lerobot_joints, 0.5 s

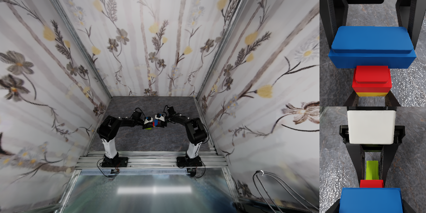R joints 20 103 60 -16 -54 -53, 313 -38 105, -2 86 -51, 100 1 -2, 63. L joints -24 112 54 8 54 43, 313 11 60, -2 -89 -46, -100 1 1, 31. Camera -127 -53 900, 63 -1 -78, -1 -100 1
{"right_j1.pos": 20.3, "right_j2.pos": 103.2, "right_j3.pos": 60.0, "right_j4.pos": -16.4, "right_j5.pos": -54.4, "right_j6.pos": -53.4, "right_grip.pos": 66, "left_j1.pos": -24.2, "left_j2.pos": 111.7, "left_j3.pos": 53.7, "left_j4.pos": 8.3, "left_j5.pos": 54.4, "left_j6.pos": 42.8, "left_grip.pos": 32}

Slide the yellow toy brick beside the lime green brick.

{"right_j1.pos": 20.2, "right_j2.pos": 100.8, "right_j3.pos": 63.5, "right_j4.pos": -23.2, "right_j5.pos": -54.3, "right_j6.pos": -53.5, "right_grip.pos": 23, "left_j1.pos": -24.4, "left_j2.pos": 112.4, "left_j3.pos": 53.4, "left_j4.pos": 9.6, "left_j5.pos": 54.4, "left_j6.pos": 42.7, "left_grip.pos": 0}
